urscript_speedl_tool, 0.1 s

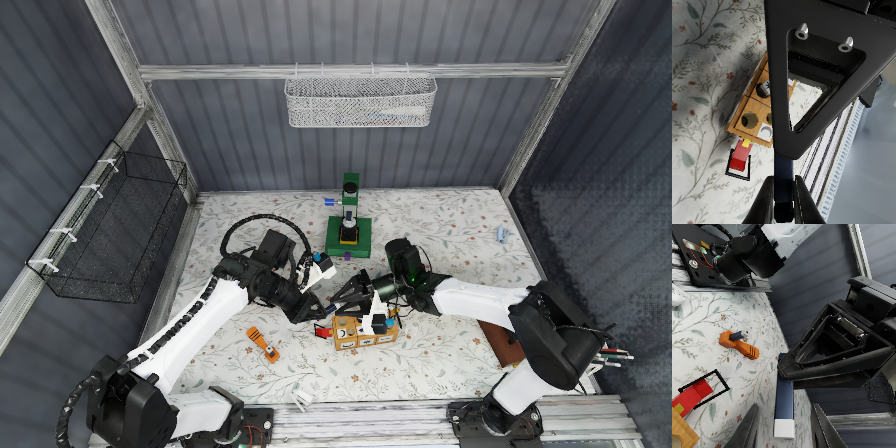R -1 698 330, -94 20 -27, -30 -88 36, 37. L -42 695 313, 66 75 -4, 48 -46 -75, 13. Camera 880, -1 77 63, 100 1 0

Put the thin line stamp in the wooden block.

speedl(in_tool([0.001, 0.006, 0.002, 0.00, 0.00, 0.00]), a=5) # right
rq_move(156) # right
speedl(in_tool([0.000, 0.000, 0.000, 0.00, 0.00, 0.00]), a=5) # left
rq_move(255) # left
